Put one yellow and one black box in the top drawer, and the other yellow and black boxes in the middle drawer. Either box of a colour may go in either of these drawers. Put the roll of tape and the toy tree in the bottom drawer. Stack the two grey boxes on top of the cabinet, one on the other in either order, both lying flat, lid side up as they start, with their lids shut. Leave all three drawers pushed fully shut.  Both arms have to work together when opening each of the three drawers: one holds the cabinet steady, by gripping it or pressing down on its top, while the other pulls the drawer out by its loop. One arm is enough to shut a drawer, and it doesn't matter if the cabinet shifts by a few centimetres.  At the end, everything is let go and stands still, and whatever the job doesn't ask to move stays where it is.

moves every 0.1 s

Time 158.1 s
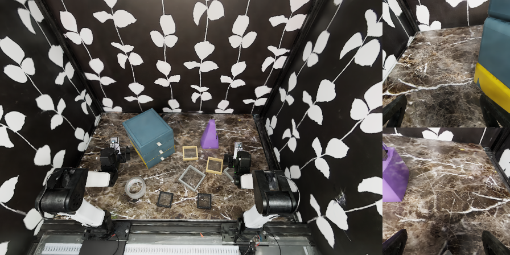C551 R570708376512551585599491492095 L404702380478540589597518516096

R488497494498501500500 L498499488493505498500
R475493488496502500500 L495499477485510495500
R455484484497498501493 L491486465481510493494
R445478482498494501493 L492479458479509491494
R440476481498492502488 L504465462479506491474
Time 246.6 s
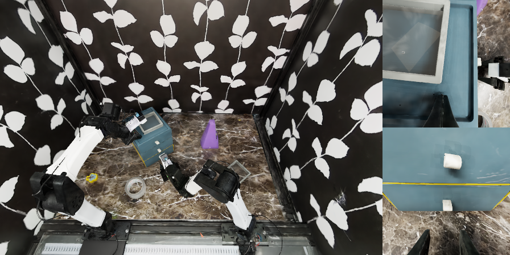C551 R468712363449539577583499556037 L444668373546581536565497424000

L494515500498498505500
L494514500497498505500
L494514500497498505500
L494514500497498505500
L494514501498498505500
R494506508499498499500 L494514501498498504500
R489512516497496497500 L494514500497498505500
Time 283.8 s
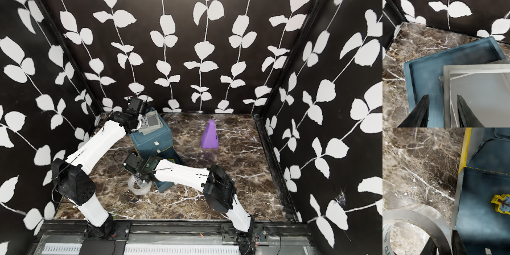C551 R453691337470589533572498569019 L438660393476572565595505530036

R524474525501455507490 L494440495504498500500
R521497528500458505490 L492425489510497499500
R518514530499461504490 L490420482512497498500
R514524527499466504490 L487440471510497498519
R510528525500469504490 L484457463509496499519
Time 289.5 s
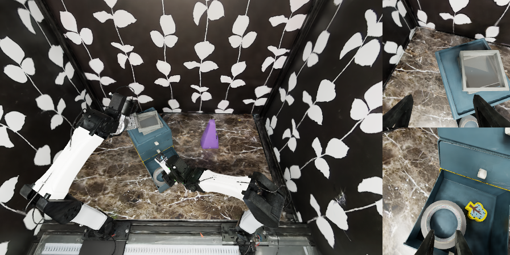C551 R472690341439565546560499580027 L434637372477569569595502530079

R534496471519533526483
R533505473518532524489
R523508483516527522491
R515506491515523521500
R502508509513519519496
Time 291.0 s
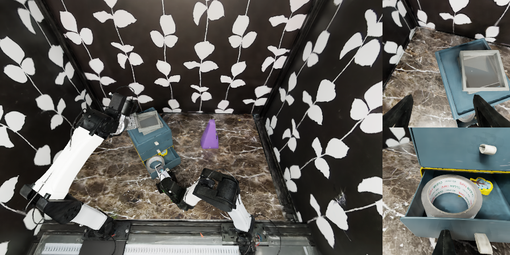C551 R463711349446538575581501558000 L434637372477569569595502530079

R481507544500502495500
R485507539501503495500
R487506537501503496500
R489502532502503498500
R490496529503503499500
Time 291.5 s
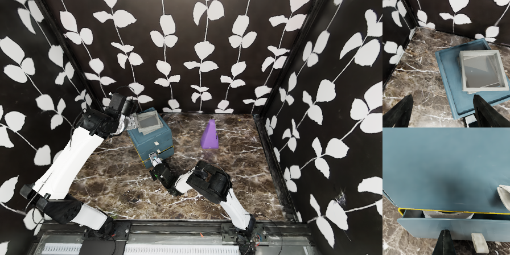C551 R454710364447537576582501557000 L434637372477569569595502530079

R495496521503503499500
R498498515502503499500
R501500510502503499500
R503501509502503499500
R504501509502503499500
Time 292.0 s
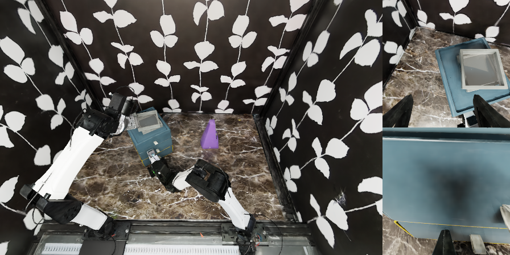C551 R451709367447537576582501557000 L434637372477569569595502530079

R504501509502503499500
R504501508503503499500
R504501508503503499500
R505500508502503500500
R505499507502503500500
R505497507502503501500
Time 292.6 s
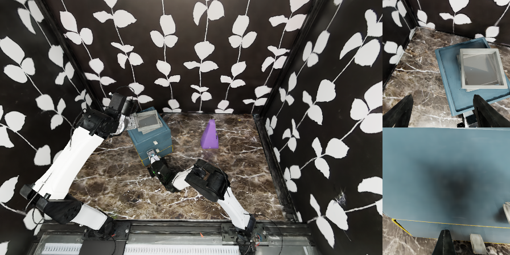C551 R451710367447537576582500557000 L434637372477569569595502530079

R504497506502503501500
R504497506502503501500
R504497505502503500500
R503497504
R502497503
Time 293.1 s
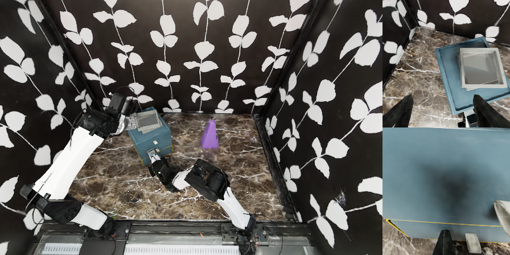C551 R452710369449536578583499555000 L434637372477569569595502530079

R501497501
R500498500
R499498500
R498499499
R498499499
R509498481500499502500
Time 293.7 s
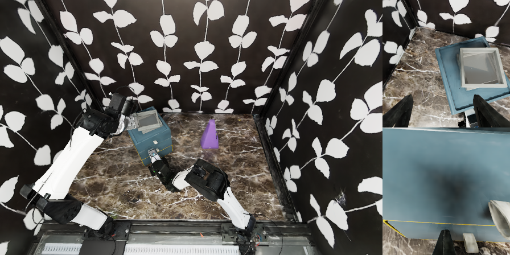C551 R453710369450535579584499554000 L434637372477569569595502530079

R519498463
R534500447498498500521
R538496439497496498521
R538479445498495501540
R541469457499497502540
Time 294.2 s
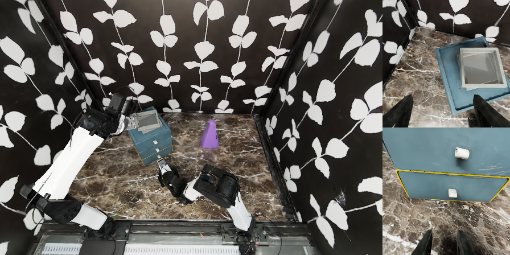C551 R469709354452537579585496553042 L434637372477569569595502530079

R532469472499498504540
R520475480500499504528
R509492485498498501515
R506506485497497498505
R504510485496496497500
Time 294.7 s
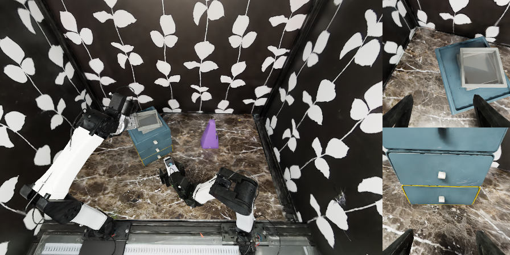C551 R475699352452531582586499551079 L434637372477569569595502530079

R503510485496496497500
R502509486496496497500
R502509486496496498500
R500508487497496498500
R498506489497496498500
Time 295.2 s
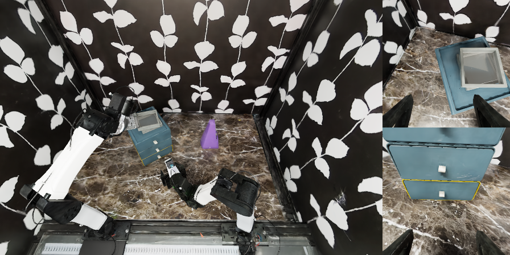C551 R476701350451534580585499552079 L434637372477569569595502530079

R497504493498497499500
R499502497
hold
hold
hold
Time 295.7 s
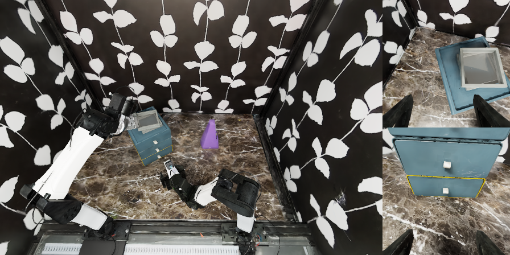C551 R476702348449536579584499554079 L434637372477569569595502530079

hold
hold
hold
hold
hold
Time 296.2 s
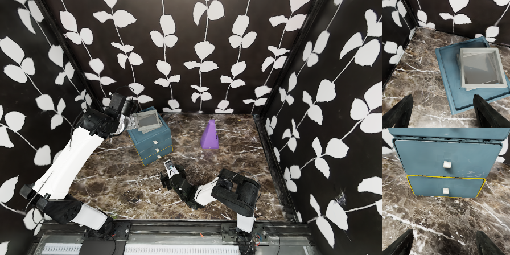C551 R476702348449536579584499554079 L434637372477569569595502530079

hold
hold
hold
hold
hold
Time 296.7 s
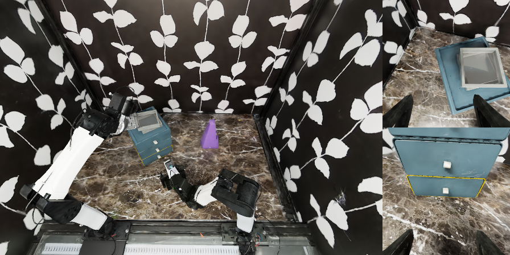C551 R476702348449536579584499554079 L434637372477569569595502530079

done
